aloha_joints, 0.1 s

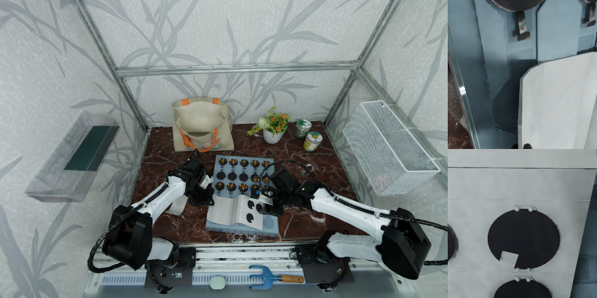R joints 40 71 41 -34 -19 -36, 174 -80 90, 8 52 -85, 99 -16 -1, 49. L joints -22 81 50 -52 28 -14, 195 136 87, -9 -48 -87, -16 -86 49, 1. Camera -106 65 881, 60 1 -80, -2 -100 -3
[-0.378, 1.413, 0.873, -0.900, 0.486, -0.243, 0.01, 0.697, 1.248, 0.721, -0.591, -0.338, -0.628, 0.53]

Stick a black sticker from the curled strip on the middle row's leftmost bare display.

[-0.378, 1.413, 0.873, -0.900, 0.486, -0.243, 0.00, 0.718, 1.284, 0.687, -0.524, -0.318, -0.596, 0.53]
